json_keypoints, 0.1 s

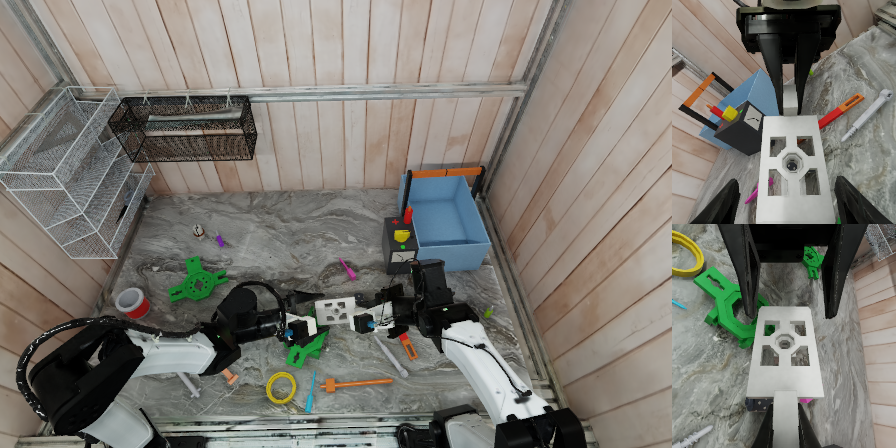R 252 -145 151, 34 75 -57, 78 11 61, 14. L 247 -50 150, 27 -94 -19, -77 -10 -63, 68. Camera -115 -96 903, 63 1 -78, -2 -100 -3
{"right": {"points": [210.7, -234.2, 219.3, 238.7, -146.4, 140.6, 265.2, -142.8, 161.3]}, "left": {"points": [214.3, 63.6, 173.0, 213.1, -53.9, 122.6, 281.3, -45.2, 177.7]}}

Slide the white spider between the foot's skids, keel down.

{"right": {"points": [210.8, -234.3, 219.2, 244.3, -145.9, 144.7, 259.9, -143.7, 156.9]}, "left": {"points": [213.3, 68.0, 180.0, 215.9, -49.5, 132.9, 278.0, -40.8, 183.1]}}
